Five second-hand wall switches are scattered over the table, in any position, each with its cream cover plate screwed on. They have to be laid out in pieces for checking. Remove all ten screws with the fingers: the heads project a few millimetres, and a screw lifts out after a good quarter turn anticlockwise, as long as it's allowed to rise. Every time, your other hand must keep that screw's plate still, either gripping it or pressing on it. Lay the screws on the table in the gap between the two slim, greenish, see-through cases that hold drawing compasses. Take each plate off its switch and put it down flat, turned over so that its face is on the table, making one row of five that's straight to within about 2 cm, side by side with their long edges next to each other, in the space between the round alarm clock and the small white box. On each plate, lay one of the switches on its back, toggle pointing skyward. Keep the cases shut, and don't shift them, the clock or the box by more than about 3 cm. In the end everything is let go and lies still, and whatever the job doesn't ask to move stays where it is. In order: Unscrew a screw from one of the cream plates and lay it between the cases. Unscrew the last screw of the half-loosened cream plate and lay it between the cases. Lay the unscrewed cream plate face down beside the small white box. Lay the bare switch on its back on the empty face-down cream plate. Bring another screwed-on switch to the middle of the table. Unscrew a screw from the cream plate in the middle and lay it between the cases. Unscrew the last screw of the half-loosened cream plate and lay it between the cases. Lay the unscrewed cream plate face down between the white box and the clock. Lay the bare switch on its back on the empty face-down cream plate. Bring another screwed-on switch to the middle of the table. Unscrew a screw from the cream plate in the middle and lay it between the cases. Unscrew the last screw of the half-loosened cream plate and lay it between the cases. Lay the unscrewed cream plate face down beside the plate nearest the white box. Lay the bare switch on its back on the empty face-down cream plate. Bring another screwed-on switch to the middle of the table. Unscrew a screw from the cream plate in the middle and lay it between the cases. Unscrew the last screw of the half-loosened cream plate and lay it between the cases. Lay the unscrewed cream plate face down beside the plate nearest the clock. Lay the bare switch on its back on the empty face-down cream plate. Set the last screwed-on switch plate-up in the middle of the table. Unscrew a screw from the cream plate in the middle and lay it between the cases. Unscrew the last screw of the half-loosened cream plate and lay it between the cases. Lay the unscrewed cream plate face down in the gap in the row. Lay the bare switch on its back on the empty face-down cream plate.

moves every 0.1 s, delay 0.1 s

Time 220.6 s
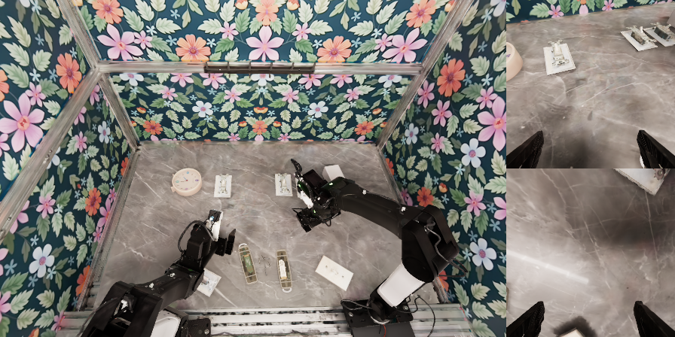C551 R559709358503599515588490547086 L477709354528548583595500468091

R502490479500489502500
R501491478499489502500
R503493475498488501500
R506494468497487501500
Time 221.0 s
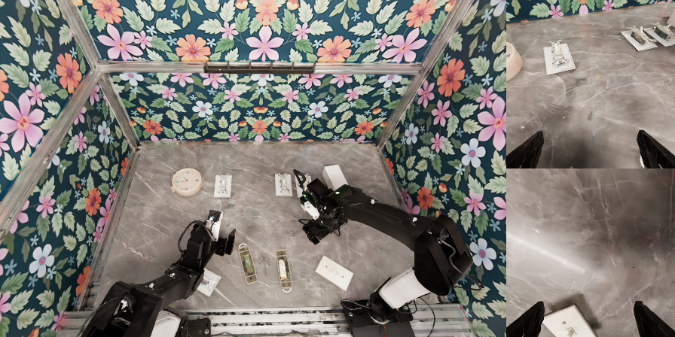C551 R563710346505600508582491557086 L477709354528548583595500468091

R503492478499490502500
R504493477498490502500
R505495474497489501500
R508498465495487500500
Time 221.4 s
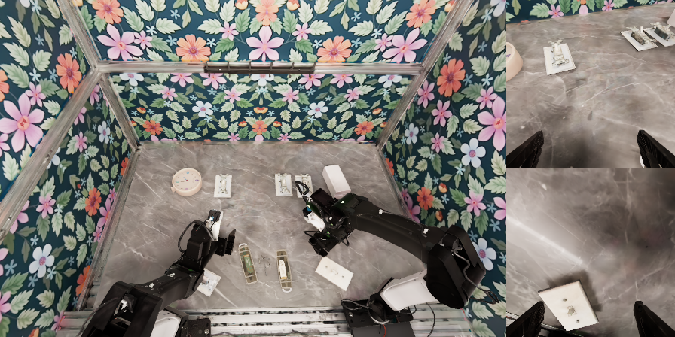C551 R567710336508600502576493565086 L477709354528548583595500468091

R504496476497490501500
R503498479497489501500
R502500481497489501500
R503503479496488501500
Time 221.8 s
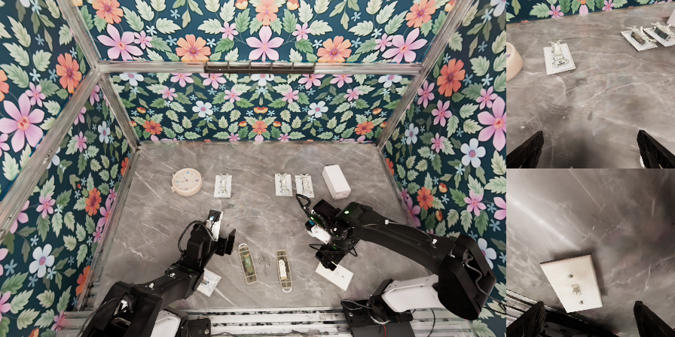C551 R570711327511599497570494572086 L477709354528548583595500468091

R501501483497490502500
R498503490497491502500
R496505495497491502500
R495506497498491502500
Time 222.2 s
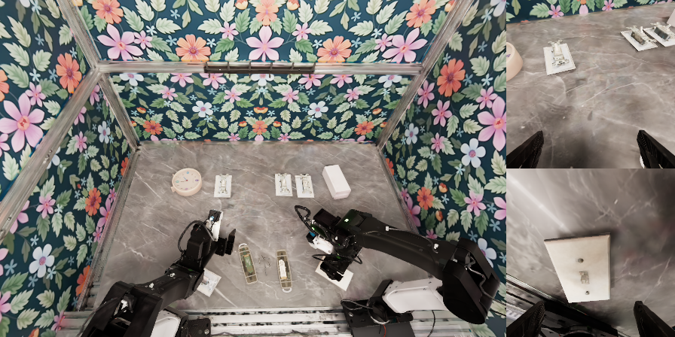C551 R573713321514599492563497578086 L477709354528548583595500468091

R494507498498492502500
R493506500499493503500
R491506504500495504500
R490506505501496504500
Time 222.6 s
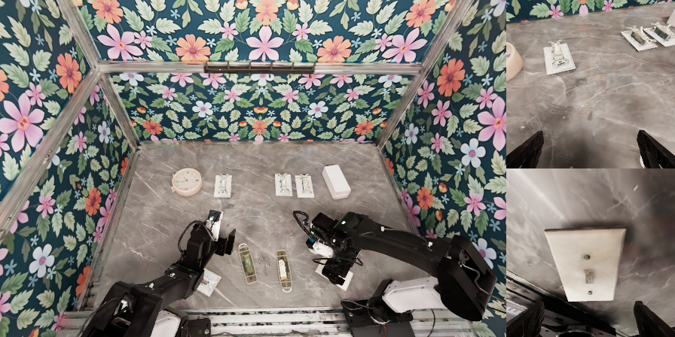C551 R575715318518598488558499581086 L477709354528548583595500468091

R489507506502497505500
R489506507503498505500
R489503507503498505500
R489501507503498505500
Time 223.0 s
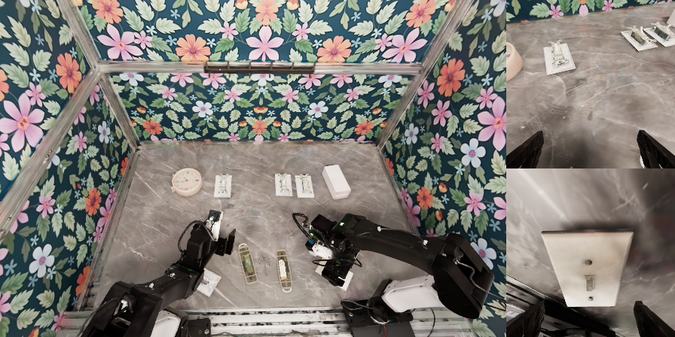C551 R575717318518597487558500582086 L477709354528548583595500468091

R489499507503498505500
R490499506503498505500
R490499506502498505500
R491499506502498504500
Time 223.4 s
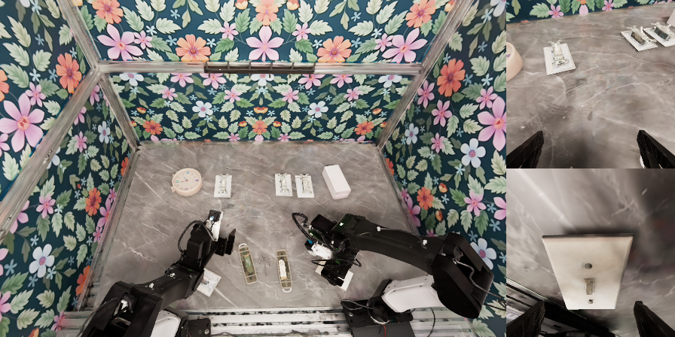C551 R574718319517598488557500582086 L477709354528548583595500468091

R493498505502499503500
R495498504
R496498503
R497498502
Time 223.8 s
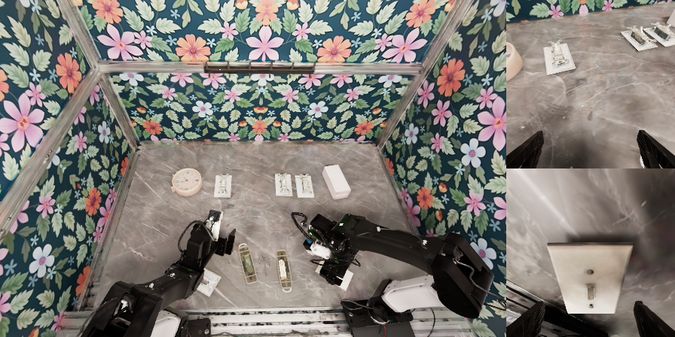C551 R573718319515598489556501583086 L477709354528548583595500468091

R498498502
R499498502
hold
hold
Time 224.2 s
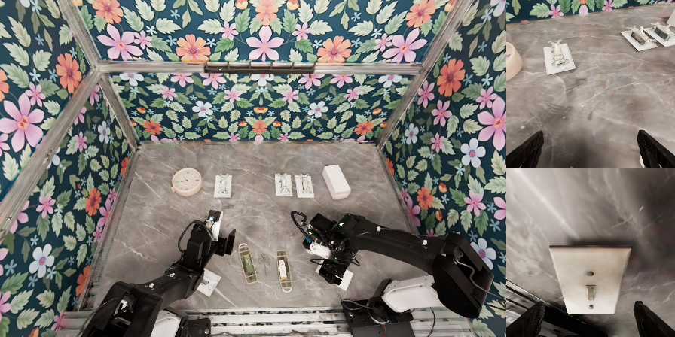C551 R572718320514598490556500583086 L477709354528548583595500468091

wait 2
R502506500500499500500
R503512501
R503519500
R504525498499499498500
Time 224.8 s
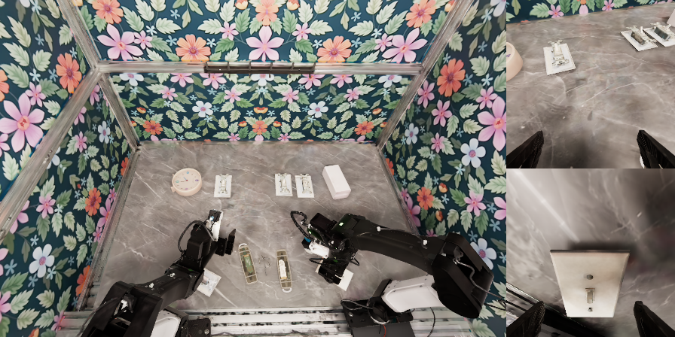C551 R571719321513599491555500584086 L477709354528548583595500468091

R505524498
R504521498
R505514497
R506509495
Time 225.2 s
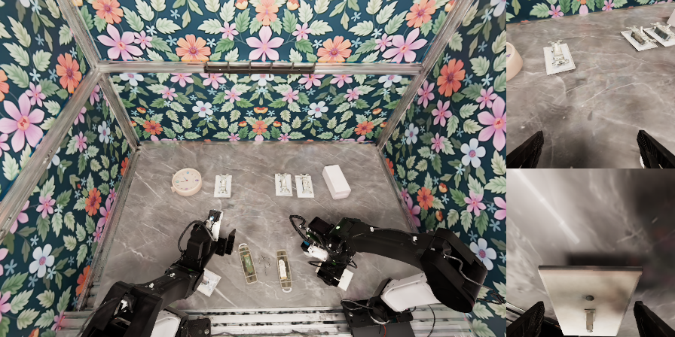C551 R572724320514599490555501584086 L477709354528548583595500468091

R507506495
R507505496
R506504497
R506504496
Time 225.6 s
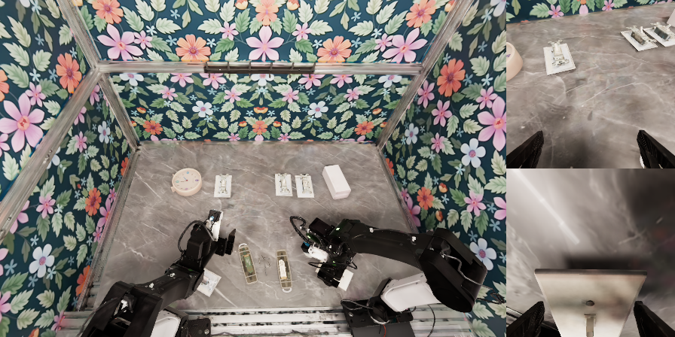C551 R572725320514599490555501584086 L477709354528548583595500468091

R506504496
R506504496
R505503497500500499488
R503502499500500499488
R501501500501500500460
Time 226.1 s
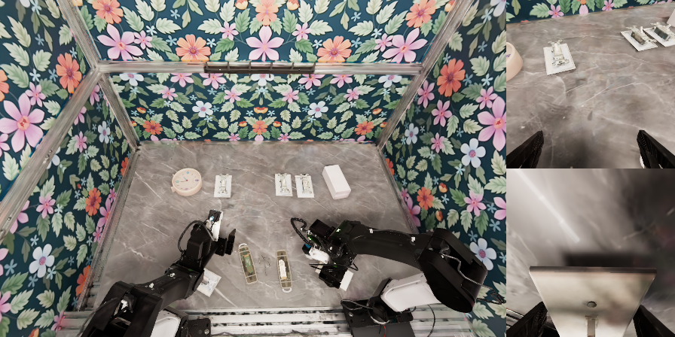C551 R573726319515598489555501584075 L477709354528548583595500468091

R500500501500500500460
R500491500500500500460
R500481500500500500460
R490476509500497500460
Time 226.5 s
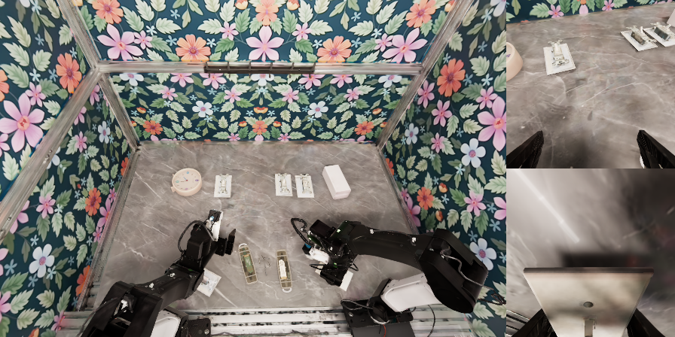C551 R573725319514598490555501584066 L477709354528548583595500468091

R479473519500494500490
R475477523499493499490
R474487523498492497490
R474494523497491496490
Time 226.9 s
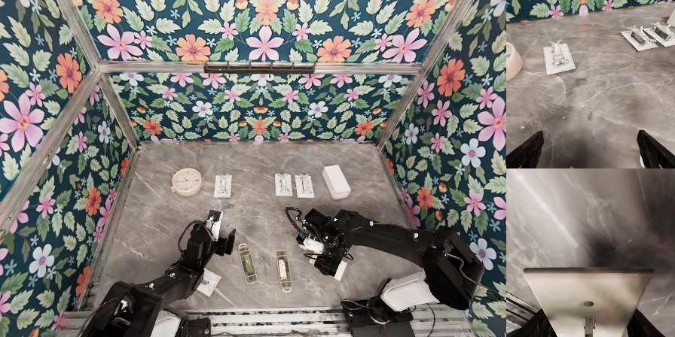C551 R566718326512599493552500586066 L477709354528548583595500468091

R472497525498491496490
R479497519499493497490
R479498519499492498490
R477498521499492498490
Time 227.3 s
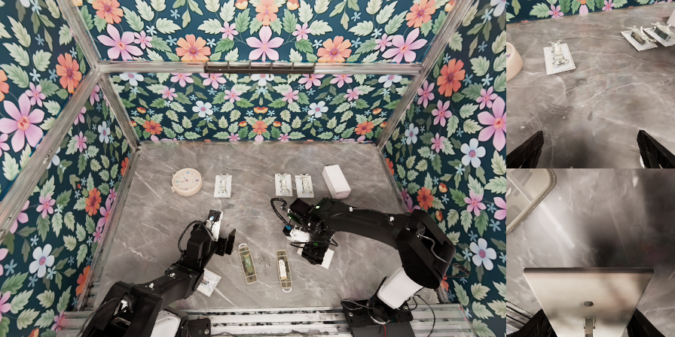C551 R557717334514599493545500589066 L477709354528548583595500468091

R470500527499491498490
R477500520499493498490
R477500519499492498490
R477500519498492497490
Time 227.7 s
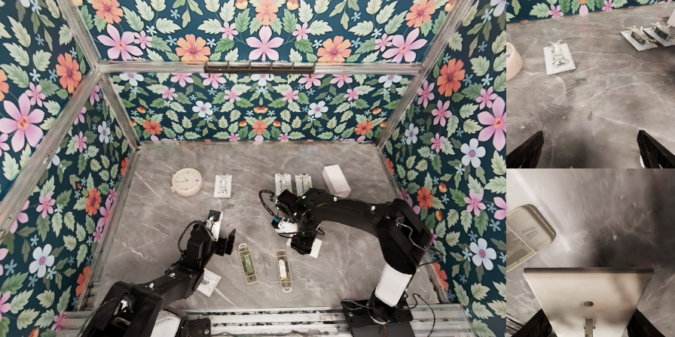C551 R548717342514599494540500592066 L477709354528548583595500468091

R470500526498491497490
R478501519498493497490
R479501517498493497490
R479501517498492496490
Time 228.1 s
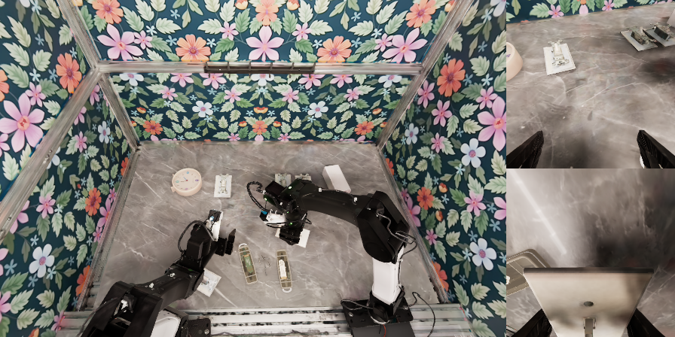C551 R540717350513599495535500594066 L477709354528548583595500468091

R471502524498491497490
R479504517498492497490
R482506514497492496490
R485507512497492495490
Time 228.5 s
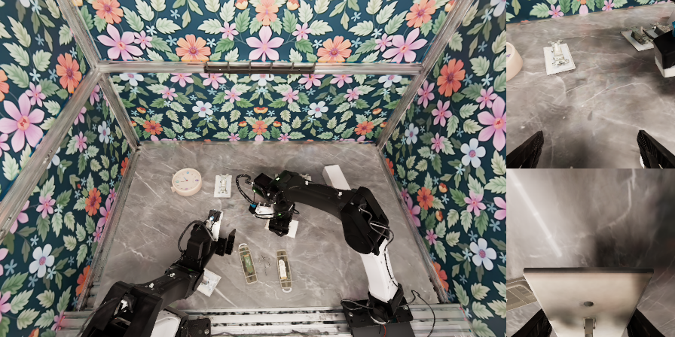C551 R531717358513599497529499596066 L477709354528548583595500468091

R481508515498492496490
R485509511498493496490
R492512505497493496490
R495513502497493496490
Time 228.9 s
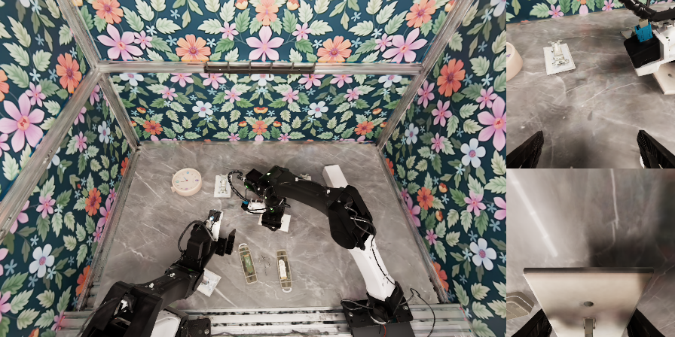C551 R524719364514599497522499597066 L477709354528548583595500468091

R497514500497493496490
R496514500498494497490
R496512500499495497490
R497512500499496498490
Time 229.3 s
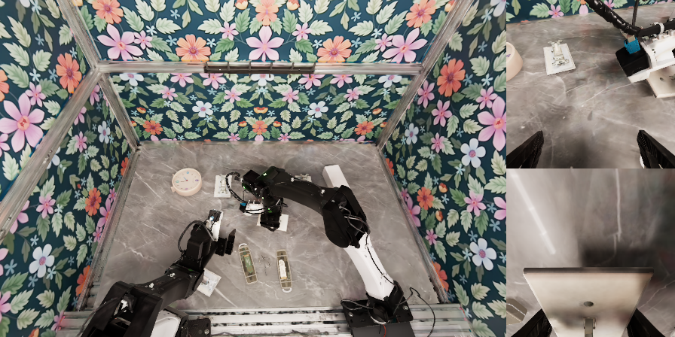C551 R524722364516599497518501598066 L477709354528548583595500468091

R496513500499497499490
R497514500
R497514500
R499513499
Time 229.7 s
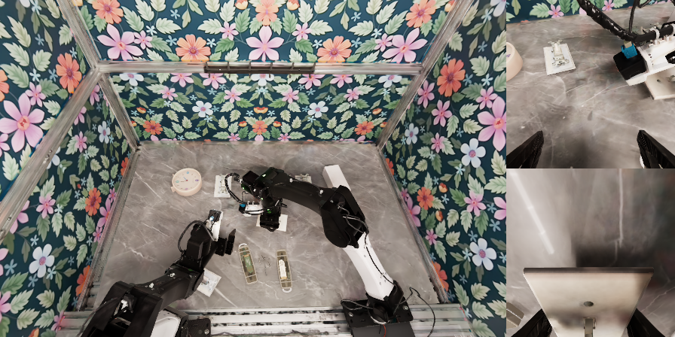C551 R523723365515599498516500599066 L477709354528548583595500468091

R500513498498498497490
R501512497498499497490
R501511497498499497490
R500509497
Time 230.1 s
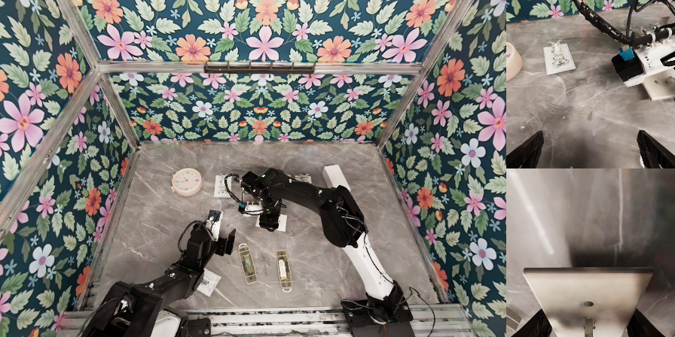C551 R523724365516599497516500599066 L477709354528548583595500468091

R500509497
R500507498
R500503499
hold
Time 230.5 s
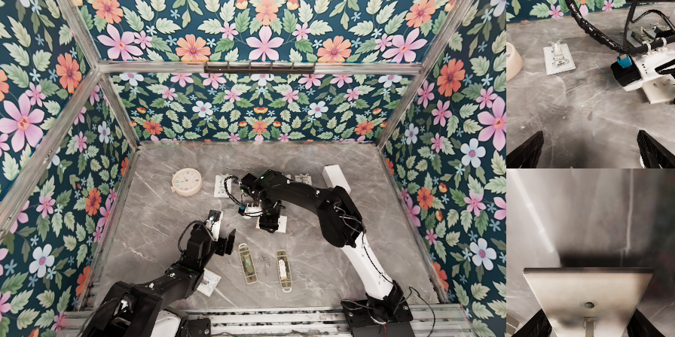C551 R523726365518598497516501599066 L477709354528548583595500468091

hold
hold
R499500499500500500514
hold
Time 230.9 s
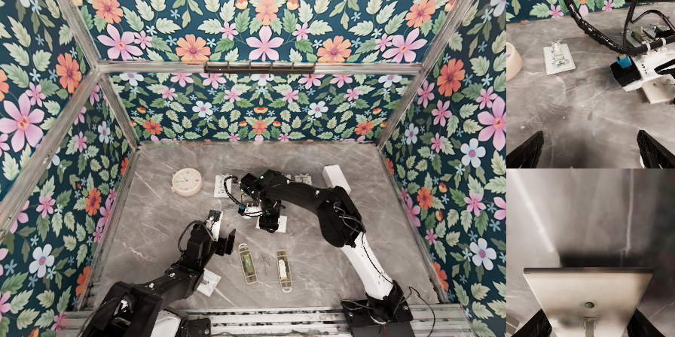C551 R523726365518598496515501599066 L477709354528548583595500468091

R499499500500500501520
R500497500500500501509
R500487500500500501505
R500478501
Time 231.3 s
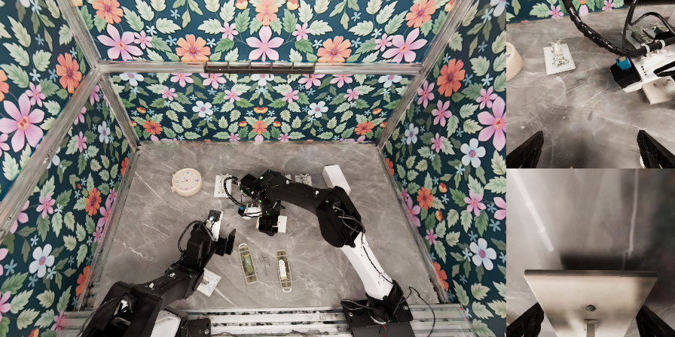C551 R523726364518598496515501599087 L477709354528548583595500468091

R500472501
R502470500
R504475498
R505479497
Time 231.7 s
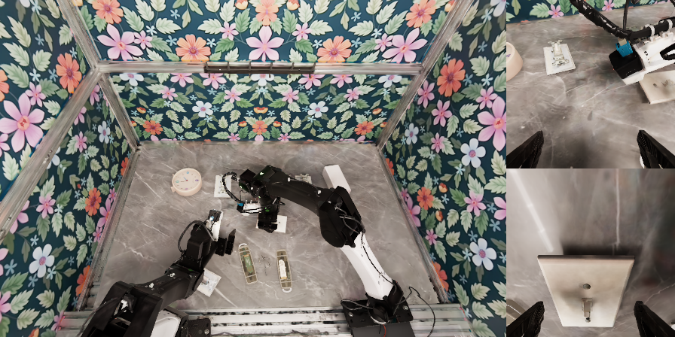C551 R522721365517598497515501599087 L477709354528548583595500468091

R505480497501503502500
R505479498502506504500
R507479499504511508500
R508476501506517512500
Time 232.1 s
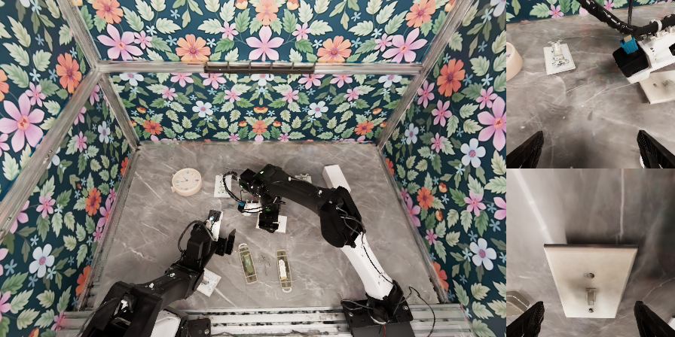C551 R524720364519598495516502599087 L477709354528548583595500468091

R507476503508521516500
R505477507509523519500
R502484508509522518500
R498490508508520517500
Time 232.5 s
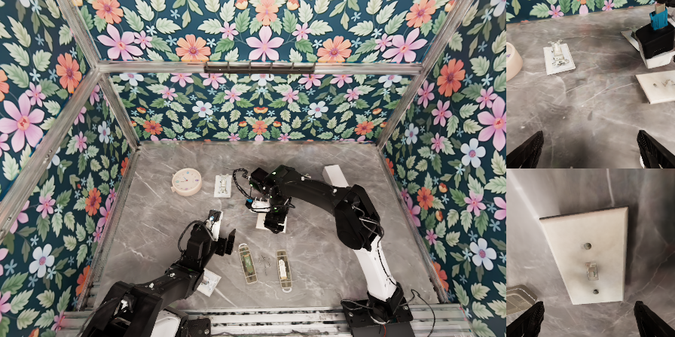C551 R528717362510599497531500595087 L477709354528548583595500468091

R494496508507514514460
R492499508505509511460
R492495508505526509460
R494490507504545508475
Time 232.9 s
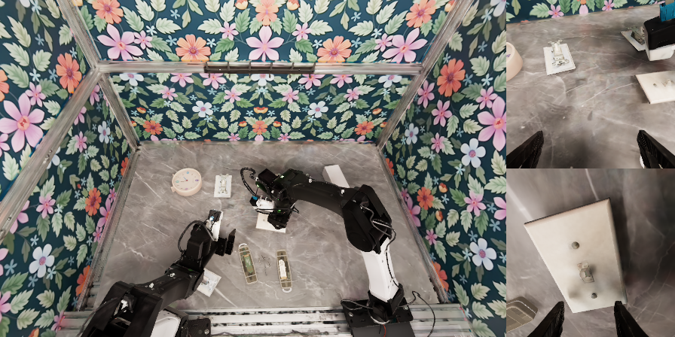C551 R528719363502600500543499590043 L477709354528548583595500468091

R497489505502561507484
R498489504501569507500
R498488504501573507500
R499488504501576506500
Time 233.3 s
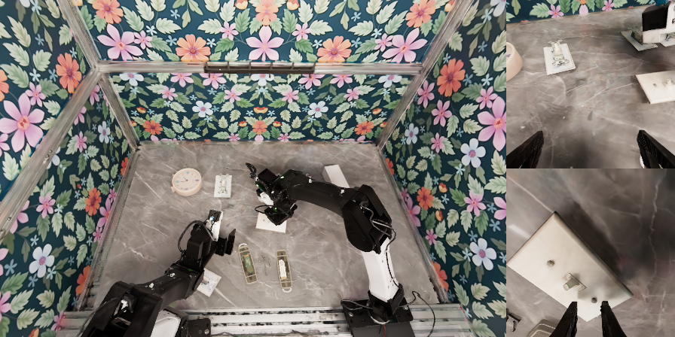C551 R528719363501600501581499558023 L477709354528548583595500468091

R500488503501577506500 L507500503501500500500
R500488504501577506500 L514500506502500499500
R500488504501572506500 L526500512503500498500
R500488504501568506500 L534495520505498497500
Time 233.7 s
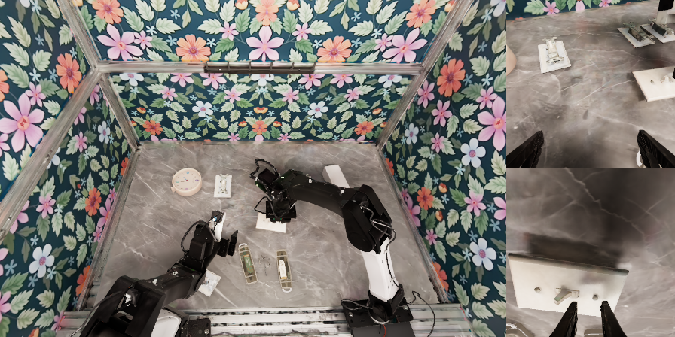C551 R527719363500600500599500484023 L481711353530550581594500466091

R500488504501558505500 L532490522507497496500
R501488504501555505500 L532489524508496495500
R501488504502555505500 L531490524507495495500
R501488504502552504500 L531493523506495496500
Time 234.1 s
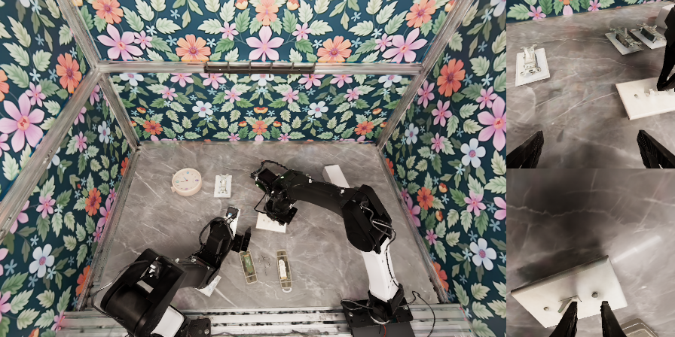C551 R527719363499600500578501437023 L494712359532547582593499464091

R501488504502538504500 L527495522506495496500
R502488504502524504500 L521498520505495496500
R502488504503514503500 L516501517504496497500
R502488504503509503500 L511499514504497497500
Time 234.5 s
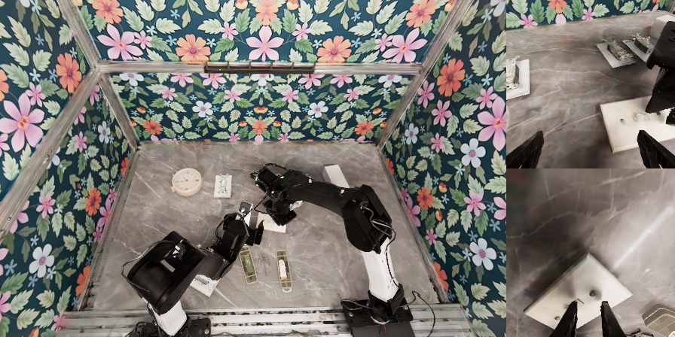C551 R526720363499600500558501419023 L502712365532544584594498466092

R502488504503506503500 L508499512504497497500
R502488504503505503500 L506501511504497498500
R502489504503503503500 L506503510503498498500
R501491503502502502500 L505503509503498498500
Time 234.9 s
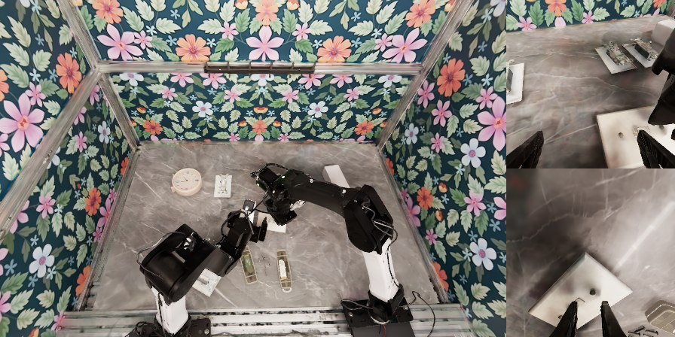C551 R527718364497600502553503415023 L505714368531541586594498467092

R500496502 L504500507502498498500
L503500507502499498500
L503501508
L503504508
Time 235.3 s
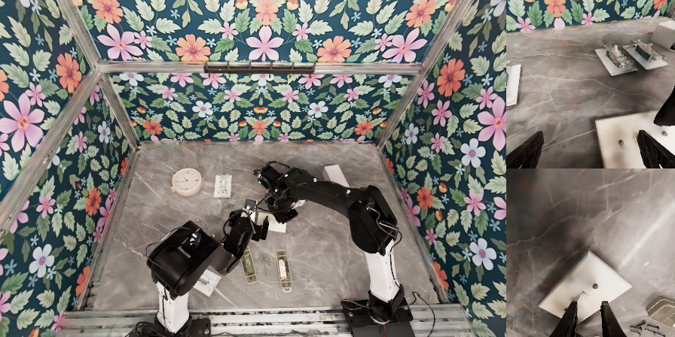C551 R527716364496600503552504415023 L506714370531540586594497467092

L502504505
L501501503
L501499502
L501500502
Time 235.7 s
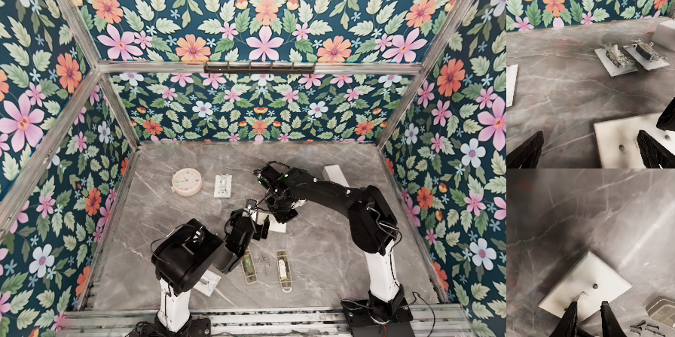C551 R527716364496600503552504415023 L506715371531540586594497467092

hold
hold
hold
hold
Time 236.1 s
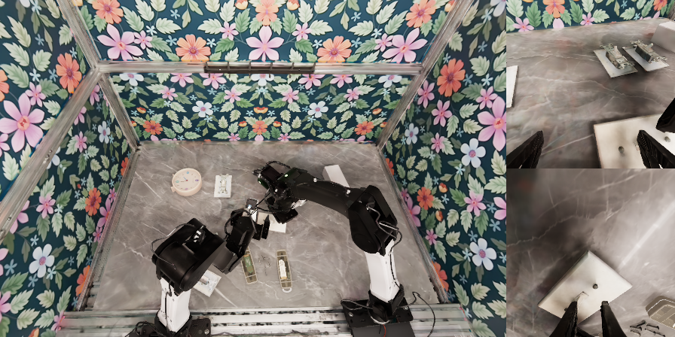C551 R527716364496600503552504415023 L507715371531539586594497467092

hold
hold
R501504499 L499503500499500501500
R501507498499501498500 L499507500497501502500
R502512498498501497500 L498511497495501504500
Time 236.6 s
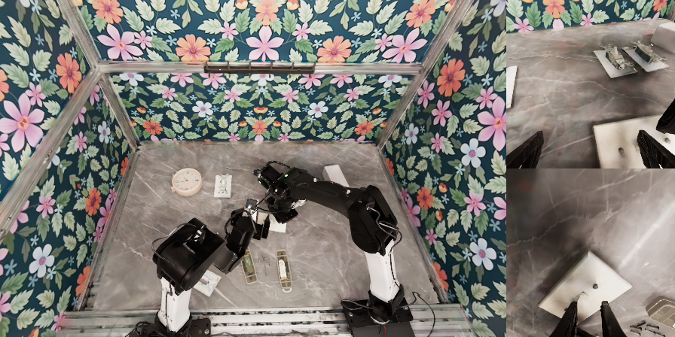C551 R527716364496600503552505415023 L507715371531539587594497467092

R503516497497501496500 L496516495493500505500
R503518496497501496500 L494520493492500506500
R503517496497500496500 L493522491491500507500
R503514497497500497500 L493522490491501507500
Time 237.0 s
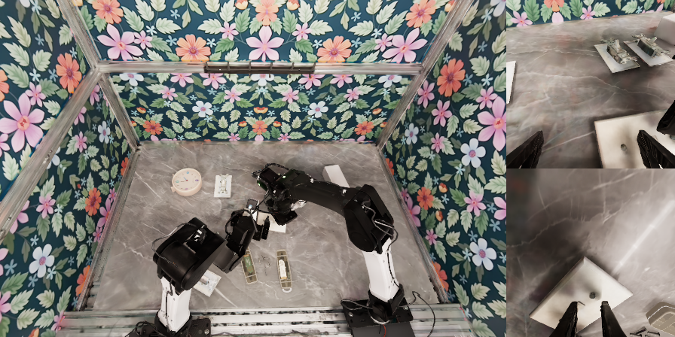C551 R527720364499600500553501415023 L506718370530544585595499467092

R503515497497501497500 L493522490491501507500
R502511497498501497500 L494518492492501506500
R502508498 L495514493494501505500
R502507498 L495514493494501504500
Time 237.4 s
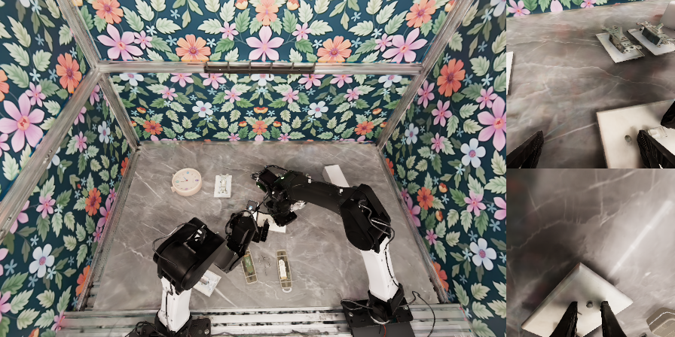C551 R528722363500600499553499415023 L506720370529547583595500467092

R502507498 L494514493494500504500
R502507498 L495514493494500504500
R502507498 L494514493495501505500
R502507498 L495513493495501505500
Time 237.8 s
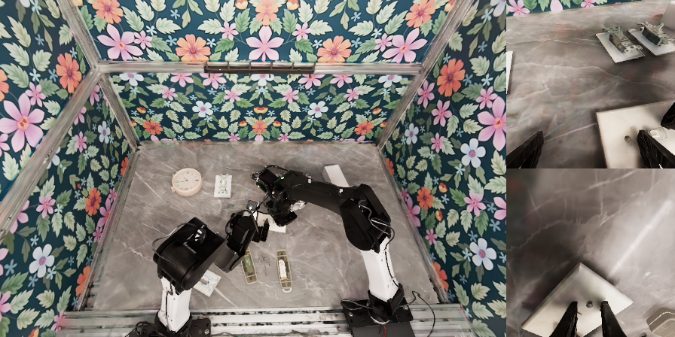C551 R528722363500600499552499415023 L506720370529547583595499468092

R502507498 L495513493495501505500
R502507498 L494513493495500505500
R502507499 L495511494496500504500
R503507499499500498485 L495511494496500504500
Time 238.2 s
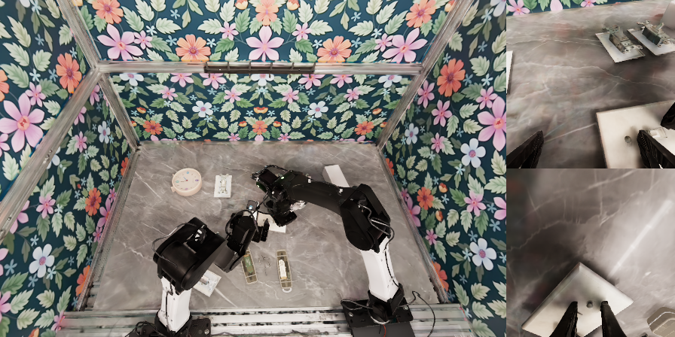C551 R528722363500600499552499415023 L506720370529547583595499468092

R503507499499500499485 L495511494496501504500
R504507497498500498486 L495511493496501504500
R503507497499500499494 L495511494496500504500
R501504498 L495511494496500504500
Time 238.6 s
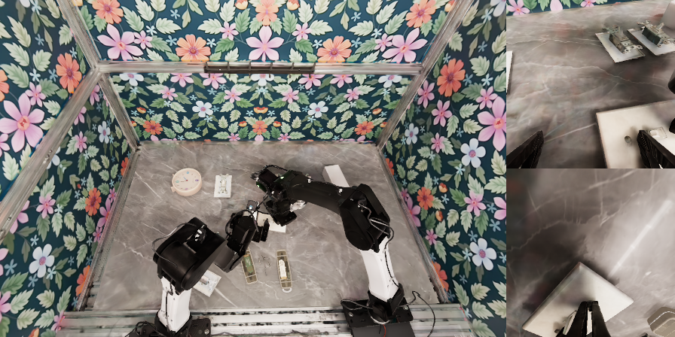C551 R528722363500600499552499415004 L506720370529547583595499468092

R501502499500500500500 L495511494496500504500
R501501499501477500500 L495511494496501504500
R501501499501455500497 L495511494496501504500
R501501499501436500497 L495511494496501504500
R501500500501426500497 L495511494496500504500
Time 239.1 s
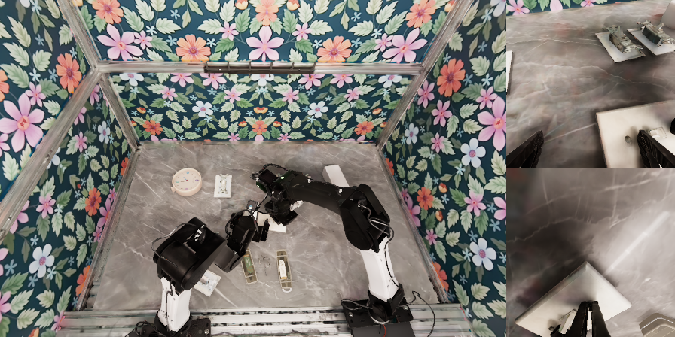C551 R528722363501600498568498427004 L506720370529548583595499468092

R501500501501421501497 L495511494496500504500
R501499501501418501497 L495511494496500504500
R500499501501417501497 L495511494496500504500
R500499500501416501497 L495511494496501504500
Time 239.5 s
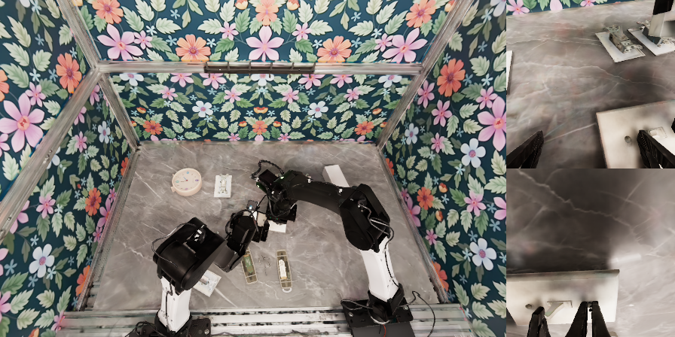C551 R528722363501600498599498490004 L506720370529548583595499468092

R499498501501416502497 L495511493496501504500
R499499500500415501497 L495511494496500504500
R498499500500438502497 L495511494497500504500
R498499500500460502497 L495511494497500504500
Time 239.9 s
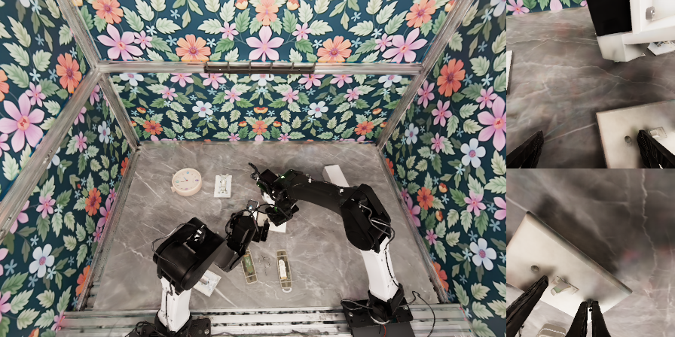C551 R529721363502600499579499561004 L506720370529548583595499468092

R498495500500478502497 L495511494496501504500
R497491500500488502497 L495511494496501504500
R496486500500492502497 L495511493496501504500
R495480502500495502497 L495511494497500504500
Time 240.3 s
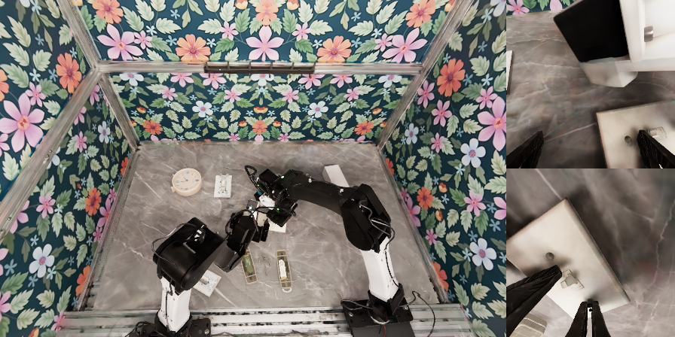C551 R529721363503600499563499578005 L506720370529548583595499467092

R495478502501496503497 L495511494497500504500
R495477502501497503497 L495511494497500504500
R495481502501498503497 L495511494496501504500
R495482502502498504497 L495511494496501504500
